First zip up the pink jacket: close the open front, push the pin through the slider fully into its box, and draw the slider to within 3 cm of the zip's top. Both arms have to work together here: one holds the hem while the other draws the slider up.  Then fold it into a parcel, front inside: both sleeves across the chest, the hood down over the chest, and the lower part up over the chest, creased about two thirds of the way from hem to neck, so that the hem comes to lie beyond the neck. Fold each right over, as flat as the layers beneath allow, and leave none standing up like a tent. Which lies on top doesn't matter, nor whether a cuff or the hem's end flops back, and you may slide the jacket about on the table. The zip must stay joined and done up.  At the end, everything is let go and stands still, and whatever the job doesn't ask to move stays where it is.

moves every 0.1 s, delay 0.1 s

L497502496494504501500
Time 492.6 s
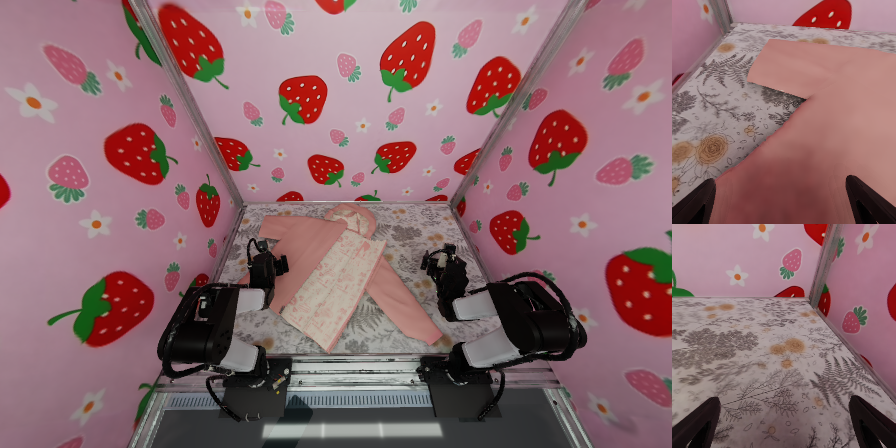C551 R607675359529524593596486474096 L435685359477550583597504524095

L495503492488508502500
L493503489483512502500
L493498490481514503500
L496501489479516503493
L498506485477518503493
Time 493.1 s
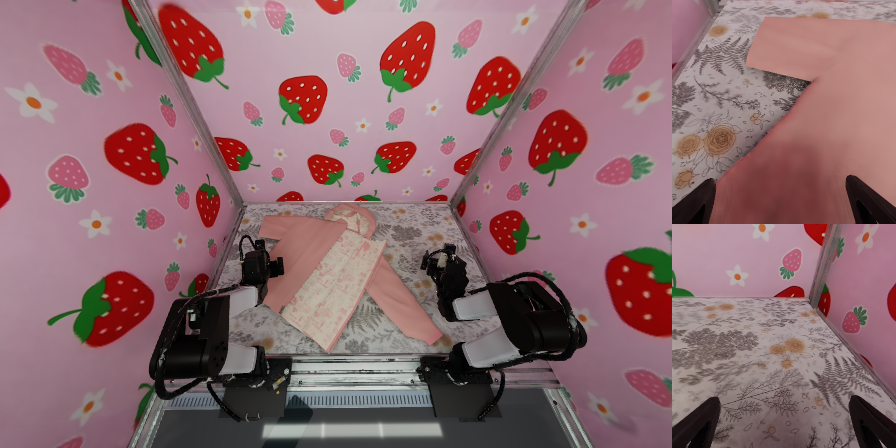C551 R607675359529524593596486474096 L432685357483563576599509514093

L497510481476518503494
L497509480476518503500
L497506480477518503500
L497505481477518503500
L497508479476518502495
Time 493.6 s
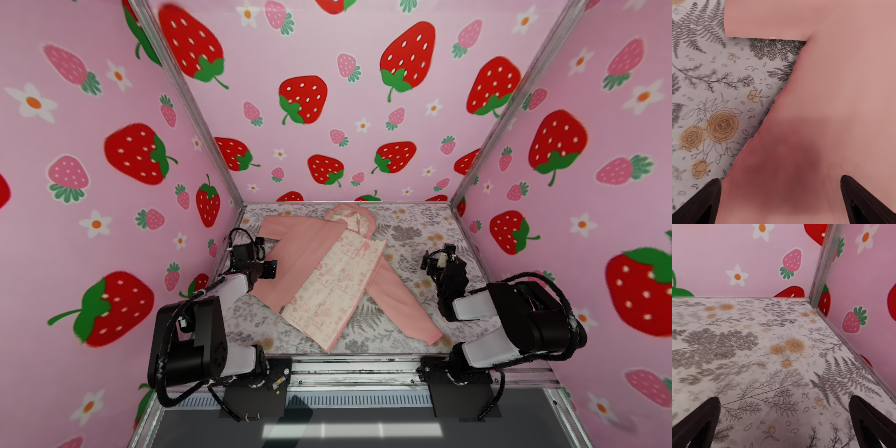C551 R607675359529524593596486474096 L428686352494582557599514491087

L497511477474518502495
L497512475474518502495
L496511475474518502500
L496510475474517501500
L495509474474517501500
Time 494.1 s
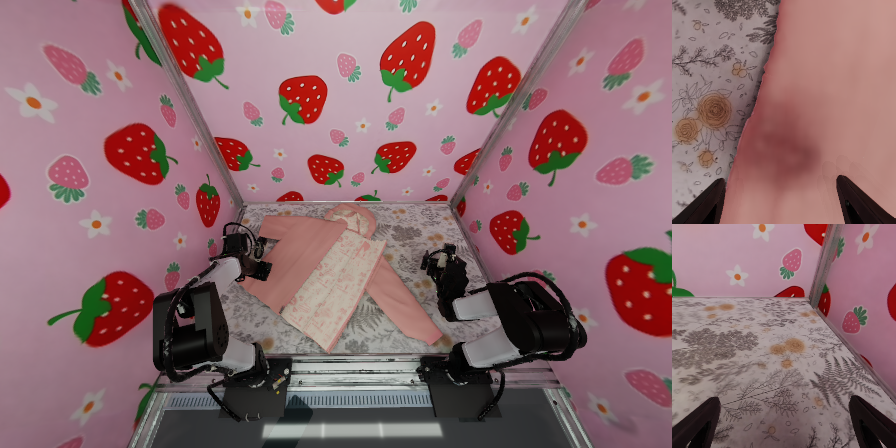C551 R607675359529524593596486474096 L425689348499594534594512469082

L495507473474517501495
L494507471474517502495
L493507471474516502494
L492507470473516502500
L494510474479511501500
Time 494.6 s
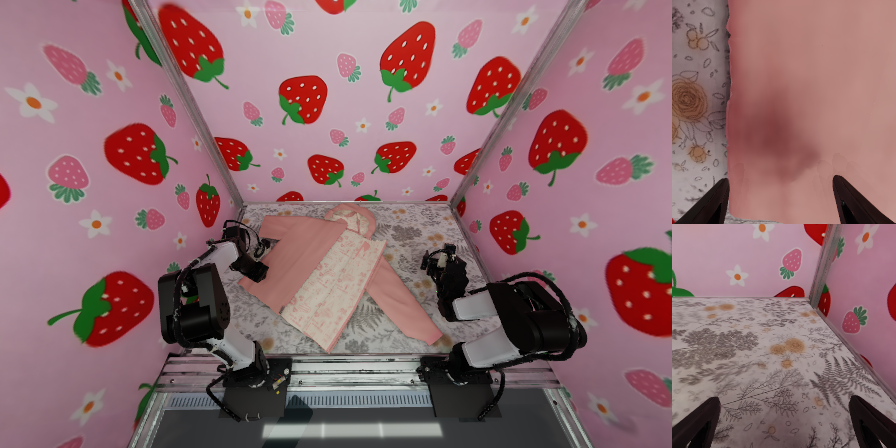C551 R607675359529524593596486474096 L423691344501600510587504451075

L496513477485507501500
L498514481490504500500
L499511483492503500500
L500513484493502499500
L500513486493501499500
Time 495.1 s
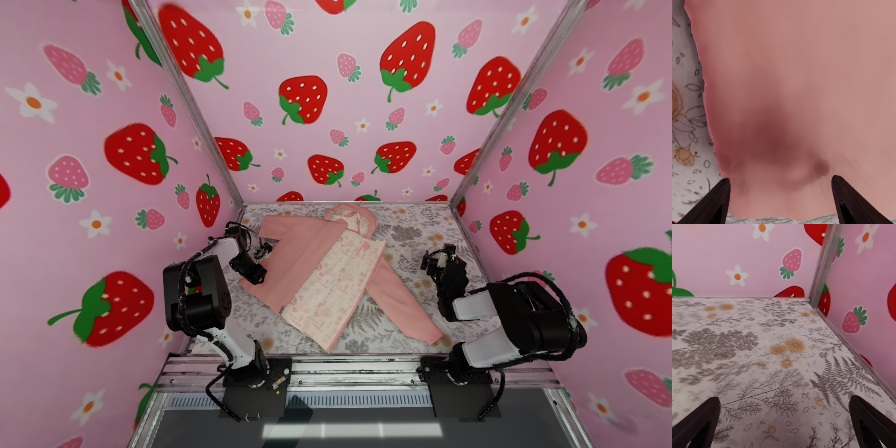C551 R607675359529524593596486474096 L422694342500600504584502446075

L500514487494501499500
L500515488494500499500
L500515487494500499500
L500513487494500499500
L501513486493500499500
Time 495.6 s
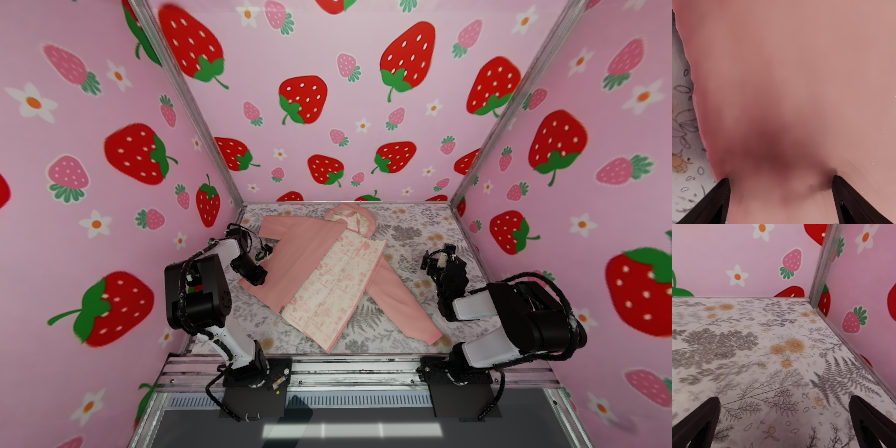C551 R607675359529524593596486474096 L422695342499600504584503446073

L501513486493500499500
L501513486493500499500
L501513486493500499500
L501513486493500499500
L501513486493500499500
L501513486493500499500
L501513486493500499492
L501513486493500499492
L502513485493500498495
L503513484493500497500
L504513484493500497500
L504513484493500497500
L504513484493500497491
L504513484493500497491
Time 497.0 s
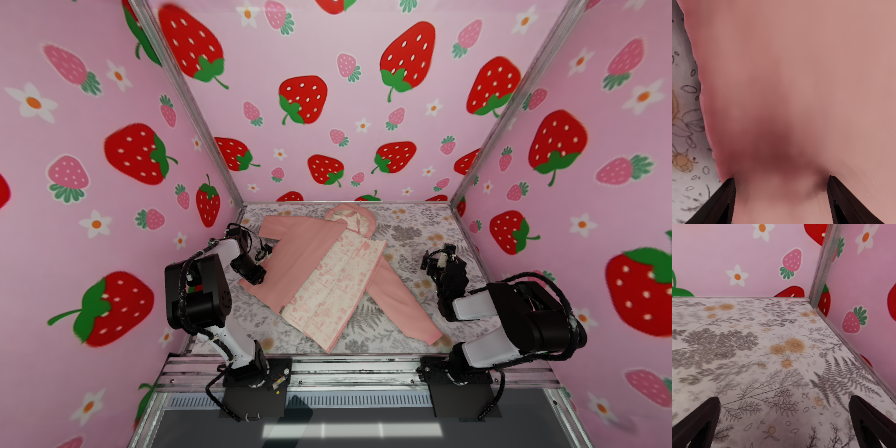C551 R607675359529524593596486474096 L421695342498600505584505447063

L505512483492501497495
L506512483492501496500
L506512483492501496500
L506512483492501496500
L506512483492501496491
L506512484492501496491
L506512484492501497493
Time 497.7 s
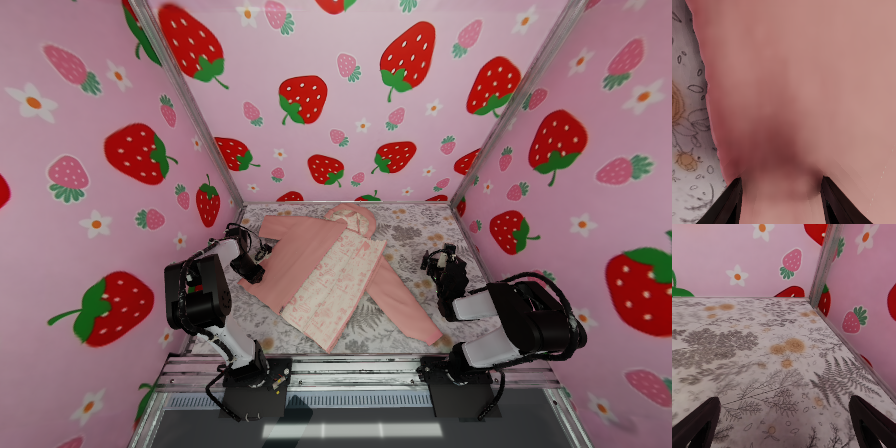C551 R607675359529524593596486474096 L421697341498600504584503446051

L504506488495501498500
L504505489495500498500
L504505489495500498500
L503505489495500498491
L503505489496500498491
L502504490496500499495
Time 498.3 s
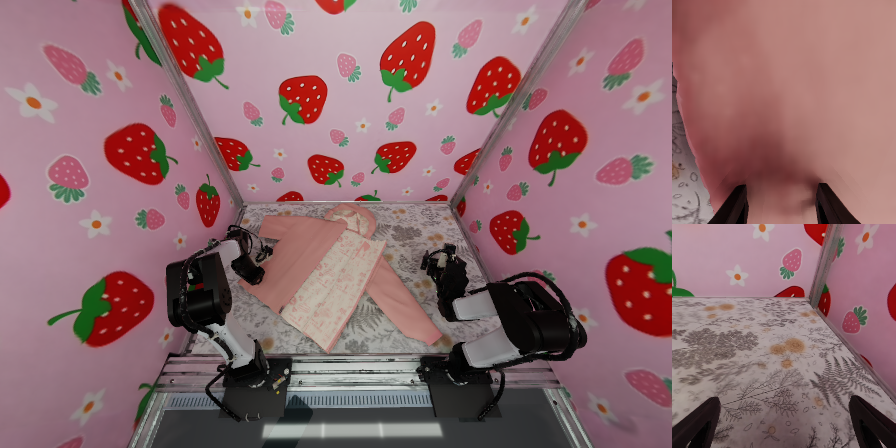C551 R607675359529524593596486474096 L422697341500600503584501446043

L501504491496500500500
L500504491496500500500
L500504491496500500500
L500504491496500500492
L500504491496500500492
L500504492497500500495
L499504492497500500500
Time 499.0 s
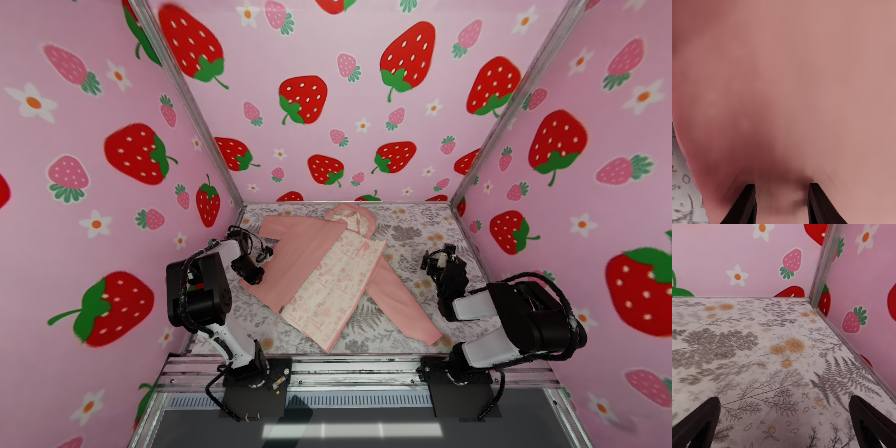C551 R607675359529524593596486474096 L422697340501600502584500446036

L499504492497500501500
L499504492497500501500
L499504492497500500490
L499504493497500500490
L500504492497500500492
L500504492497500500493
L499504492497500500493
L499504492497500500467
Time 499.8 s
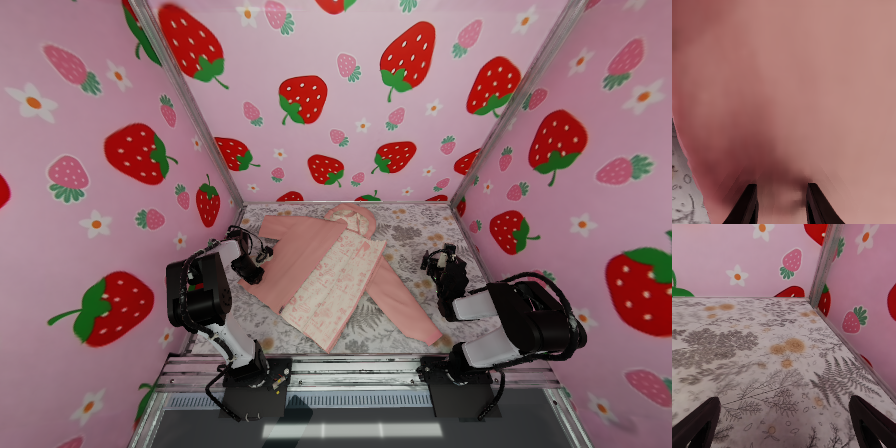C551 R607675359529524593596486474096 L422697341501600502584500446034

L499504492497500500490
L499504492497500501490
L499504492497500501490
L499504492497500500490
L500504492497500500490
L500504492497500500490
L499504492497500500490
L499504492497500500490
L499504492497500500490
L499504492497499500490
L499504492497499501490
L499504492497499501490
L499503493497499500490
L500502495497499500490
L500501496497499500490
L500500497497499500490
L500499498497500500490
L500497500497499500490
L500497500497499501490
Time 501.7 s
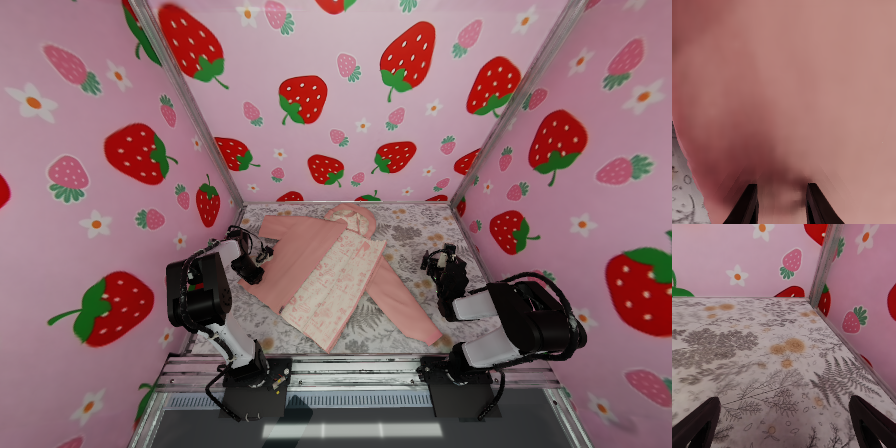C551 R607675359529524593596486474096 L422697341501600501584500445033

L500497499497499501490
L500497499
L499498499
L499498499
L499497499
L499497499
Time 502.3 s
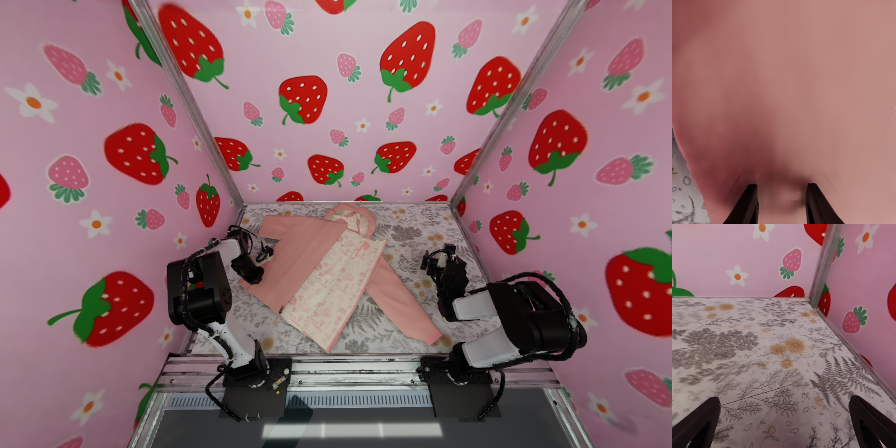C551 R607675359529524593596486474096 L422697341501600500584499445033

L499498499
L499498499
hold
hold
hold
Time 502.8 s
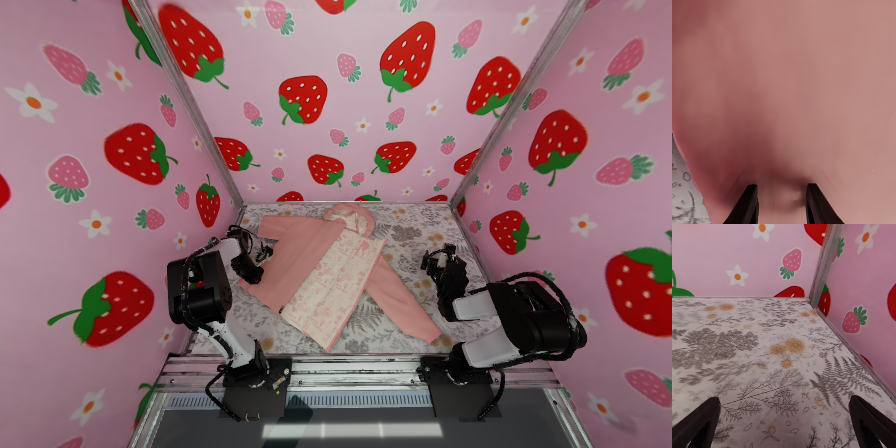C551 R607675359529524593596486474096 L422697340500600499584499446033

L501499501
L501499502
L501499502
L501499502
L501499502
L500499502
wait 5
L504497498501499500490
L508495494501497500490
L516496487501495500490
L522496480501492500490
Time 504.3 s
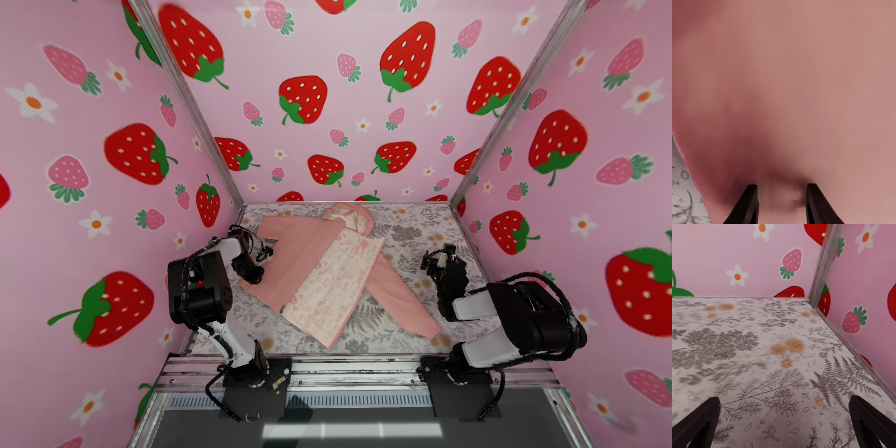C551 R607675359529524593596486474096 L424697338500600498586499449033

L529496473501490500490
L533496471501488500490
L525497479502490500490
L526497480502489500490
L528498478502487500490
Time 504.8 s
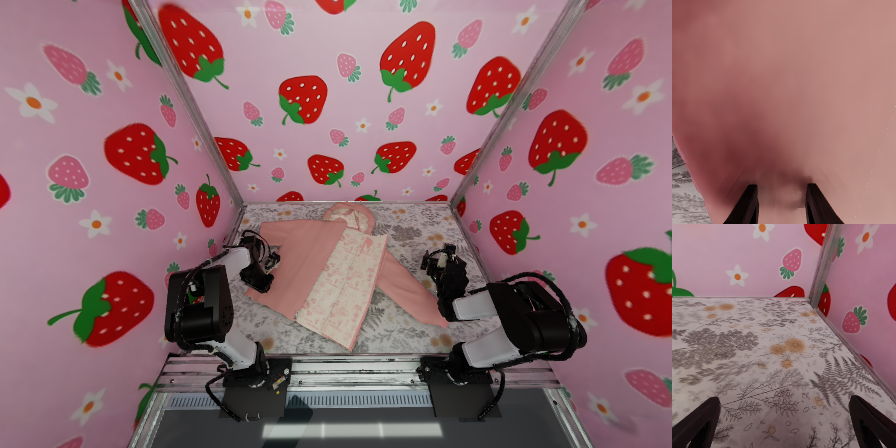C551 R607675359529524593596486474096 L435696329500600497591499460033

L527499478502487499490
L530498476502486499490
L531499476502485499490
L529500477502486499490
L531500477502486499490
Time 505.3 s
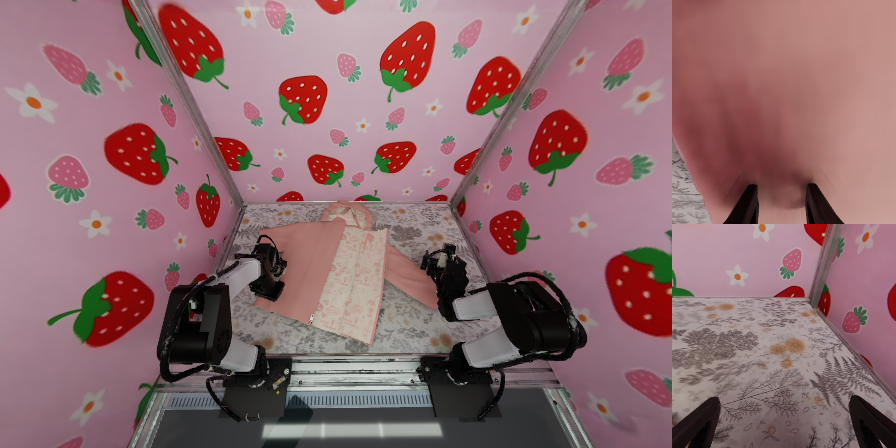C551 R607675359529524593596486474096 L448696320499600498596500472033

L532500476502484499490
L530500478501485499490
L530501477501484499490
L532501476500483499490
L528502476500484499490
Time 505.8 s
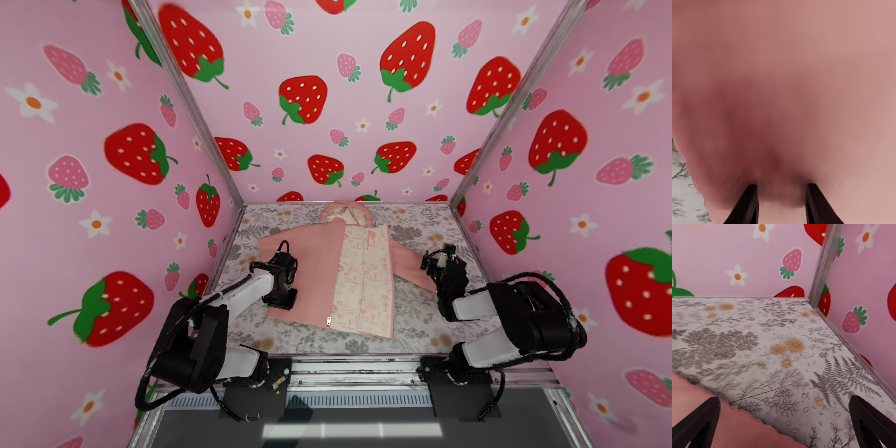C551 R607675359529524593596486474096 L460695313499600500599501485033

L529501476500484499490
L530501475500483499490
L527501477500484499490
L527502476500483499490
L526502478499483500490
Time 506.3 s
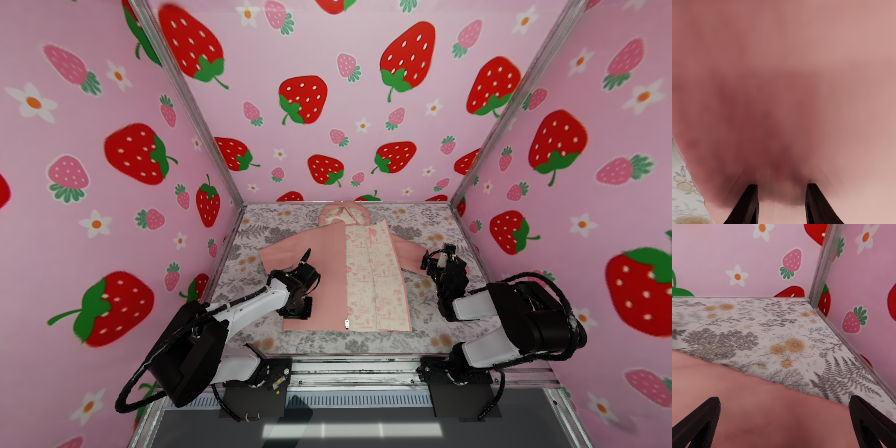C551 R607675359529524593596486474096 L474695304500600500600500500033

L522502481499484500490
L519502485499486500490
L517501489500487500490
L516501492500489500490
L513500493500491500490
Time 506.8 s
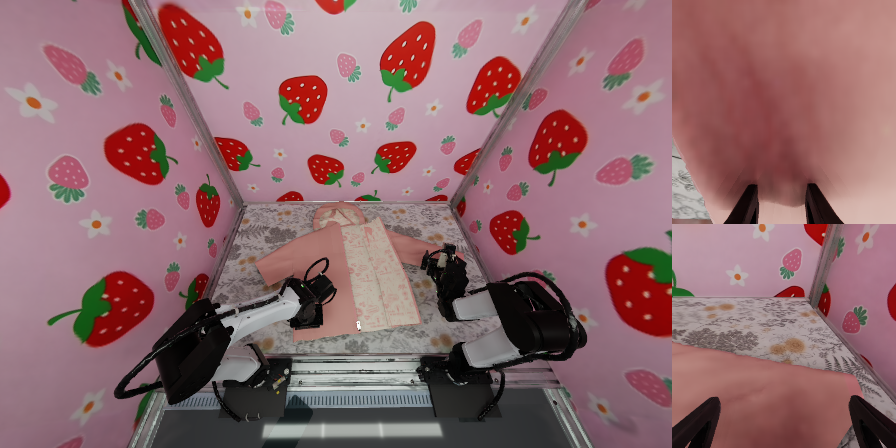C551 R607675359529524593596486474096 L482695299499600499599501512033

L510501495500492500490
L507501497500494500490
L506502497500495500490
L506503497500496500490
L506504496500496500490
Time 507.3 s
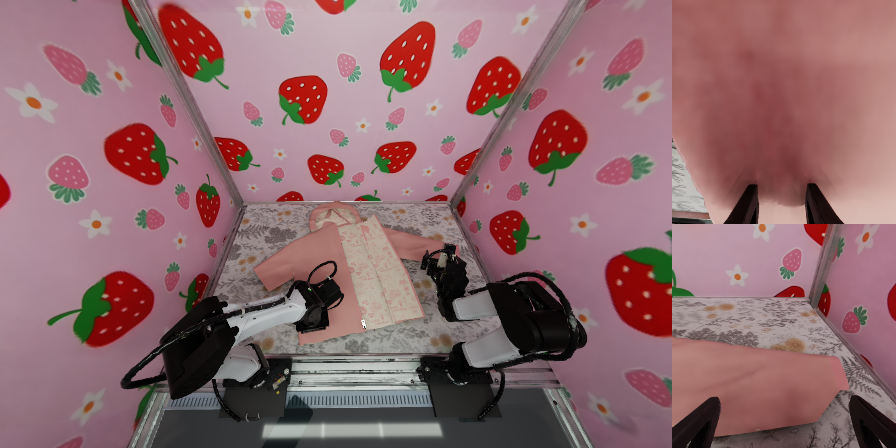C551 R607675359529524593596486474096 L485696297500600500598501518033

L506505496500497500490
L504504497
L502502499
hold
hold
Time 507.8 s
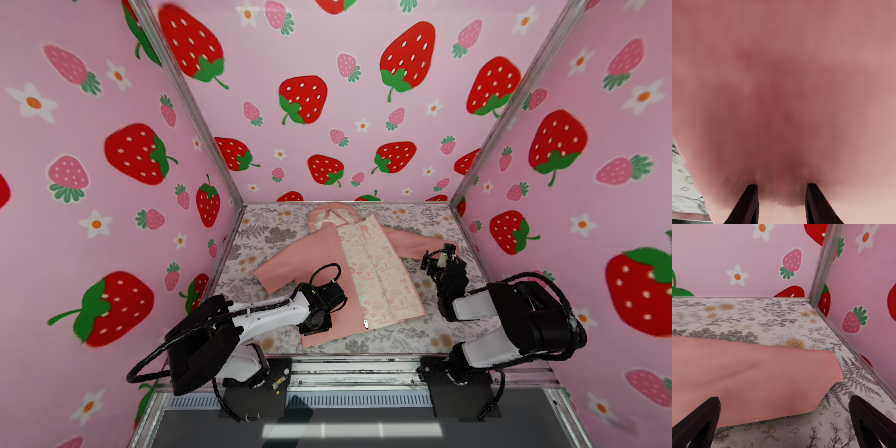C551 R607675359529524593596486474096 L487697297500600500598500520033

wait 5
L499501499500499500514
L499501499500500500514
L499501499500500500513
hold
L499501499
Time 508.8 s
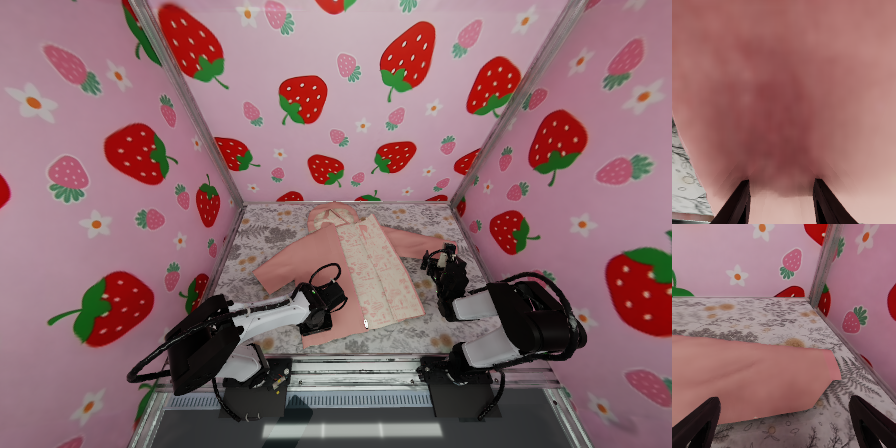C551 R607675359529524593596486474096 L487697297500600500598500522045

L499501498
L498501498
L498501498
L498501498
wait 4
R496502495494496504495 L500492500
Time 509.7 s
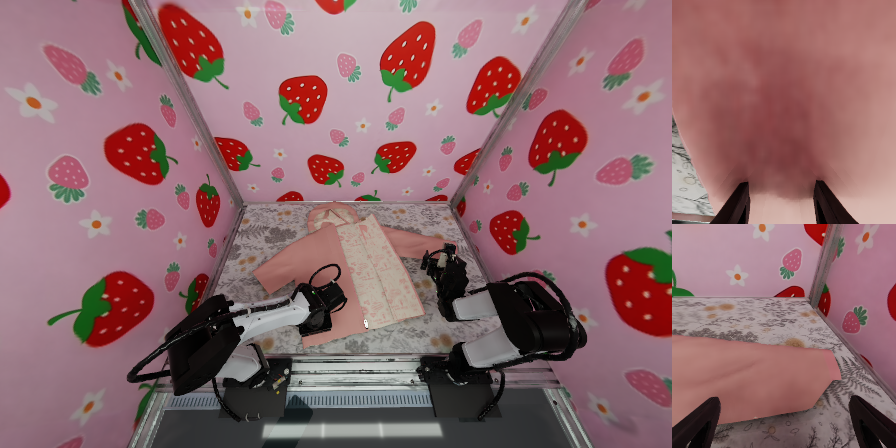C551 R607675359529524593596486474096 L487697296499600500598501521045

R492504490488493507495 L501484501
R488505485484489511490 L501477501
R487510483480488513492 L502473501
R485521482475486513490 L497475503501503500500
R482526480473485514493 L490479504501507500500
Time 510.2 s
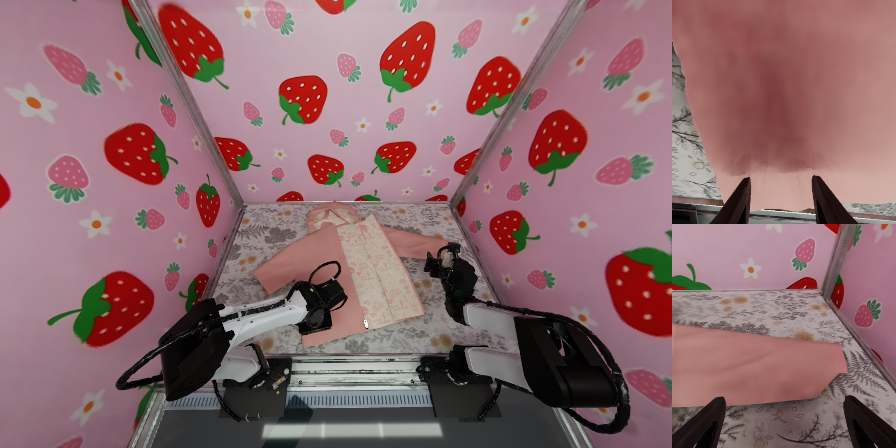C551 R604672355516537591599493485086 L488691297501600501598499520045

R481526478472485514490 L482483507502512500500
R480523477473485515493 L479485510503516500500
R480519476474485515490 L476487512504519500496
R479516475475485515493 L474490511504521501500
R479514474476484515490 L473493511505522502495
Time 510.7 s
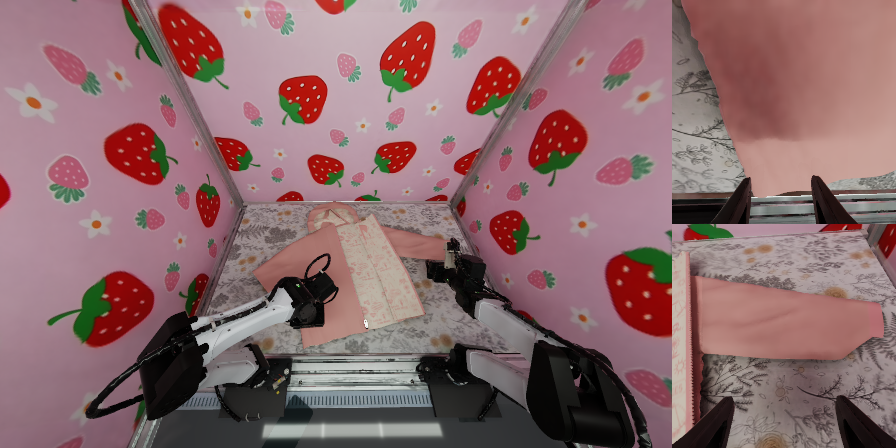C551 R600678349496563577600507499073 L481685300505600504600495503042

R478512474476484515493 L474493511505522501500
R478511473477483515490 L474493511505523501500
R477512472476483515493 L475492512505523501500
R478512470476483515490 L476492511505524500500
R477511470476483515493 L477492511505524500500
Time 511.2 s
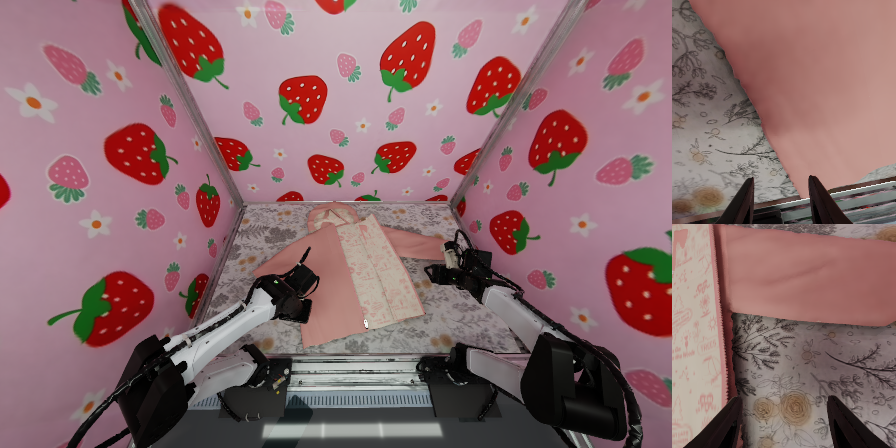C551 R596681342474578557596524511061 L472682304507599510598495479040

R478509470477483515490 L478492510504524499495
R477508469477483516493 L480492510504525499495
R478506468477483516490 L481492510504525499495
R477504467477484517493 L482491510505525498500
R477503467476484517490 L482490511505525497500
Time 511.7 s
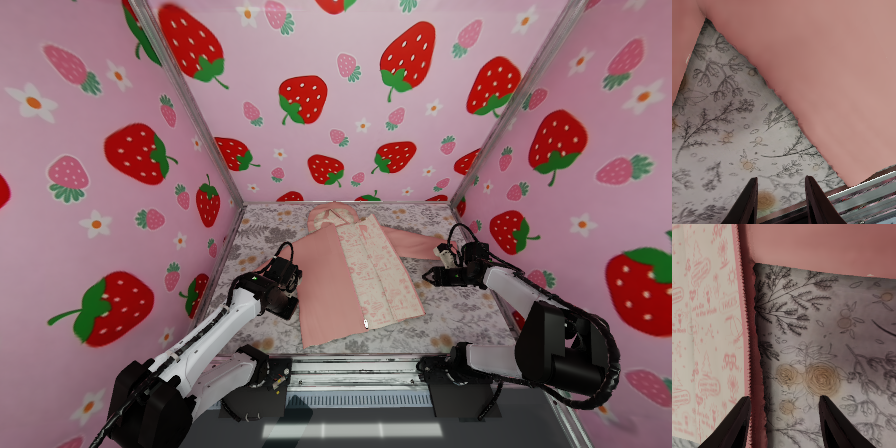C551 R591684336455584530589541518049 L461680308509599512589497455034

R477502466476484518493 L483489513506525497500
R482499471482488514495 L491490511505520497500
R483497471483490514493 L494488512506519497495
R483495472484491513493 L494487513506518496500
R484496475483491514495 L491487514506515496500
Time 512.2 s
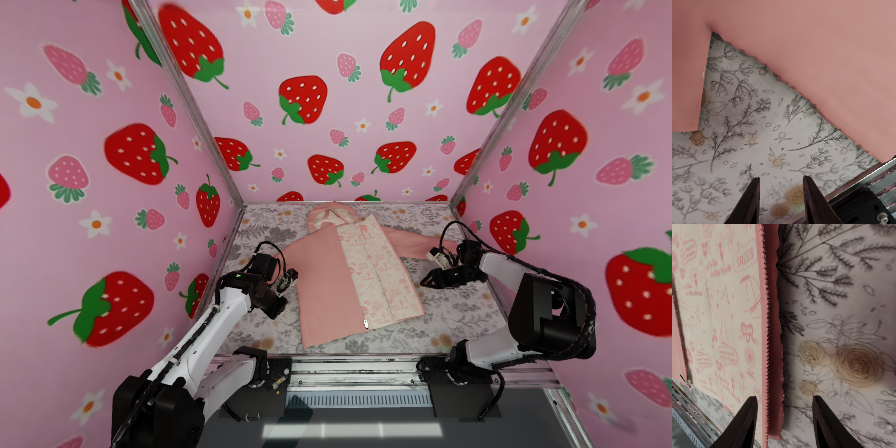C551 R587687330443582506581555520040 L454678310514598512576497436030

R486495478486493512500 L495489512505512497500
R486494478487494511492 L498490511504511497500
R486492478488494510493 L498491510504510497500
R486493479487494511495 L496490512504508497500
R487493479486494511500 L495490512504508497500
